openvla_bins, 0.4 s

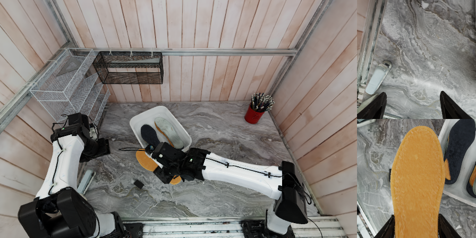R -70 204 659, -47 30 83, 56 -63 54, 57. L -350 155 703, -8 44 89, 94 -27 22, 73. Camera 801, 0 -63 -77

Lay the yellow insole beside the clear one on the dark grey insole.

115 104 153 128 136 141 44 128 128 128 128 128 128 196
